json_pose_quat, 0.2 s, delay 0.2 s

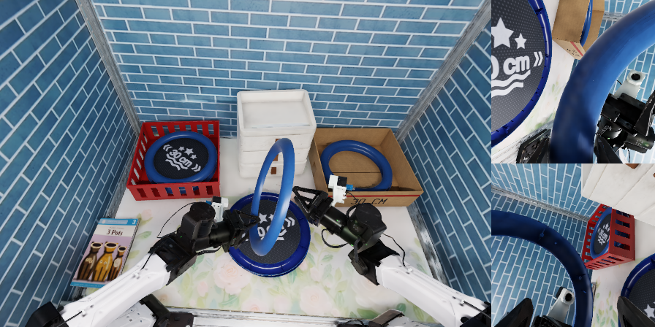R 312 -72 259, 64 77 -3, 22 -23 -95, 71. L 235 51 213, 43 -83 -35, 27 -25 93, 36. Camera -76 72 885, 62 1 -79, 5 -100 3
{"right": {"position": [0.312, -0.072, 0.259], "rotation": [0.607, -0.707, 0.132, -0.338], "gripper": 0.071}, "left": {"position": [0.235, 0.051, 0.213], "rotation": [0.561, 0.785, 0.242, 0.101], "gripper": 0.036}}

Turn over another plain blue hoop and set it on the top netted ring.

{"right": {"position": [0.338, -0.156, 0.221], "rotation": [0.404, -0.856, 0.087, -0.309], "gripper": 0.072}, "left": {"position": [0.251, 0.119, 0.162], "rotation": [0.353, 0.908, 0.143, 0.174], "gripper": 0.031}}
